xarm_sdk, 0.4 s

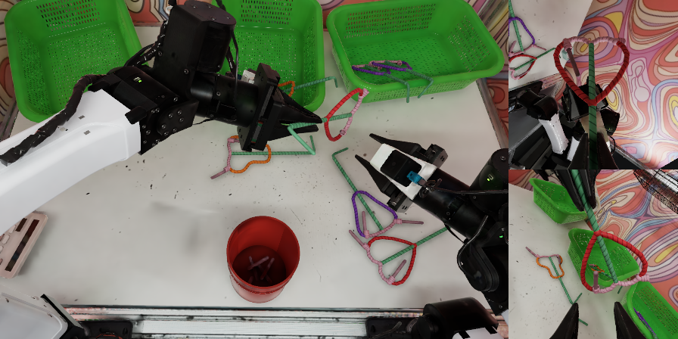R 255 -180 223, 73 64 -22, 63 -52 58, 33. L 267 -78 279, -5 -95 -32, 49 -30 82, 7. Camera -16 15 690, 45 -3 -89, -1 -100 3
right.set_servo_cartesian([254.8, -180.1, 222.9, 111.0, -51.7, 114.6])
right.set_gripper_position(313)
left.set_servo_cartesian([267.3, -78.5, 278.7, 111.4, 28.4, 7.5])
left.set_gripper_position(62)

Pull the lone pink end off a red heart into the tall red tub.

right.set_servo_cartesian([256.4, -179.1, 230.6, 109.3, -51.7, 115.7])
right.set_gripper_position(320)
left.set_servo_cartesian([267.5, -78.6, 278.7, 111.2, 28.3, 7.4])
left.set_gripper_position(34)
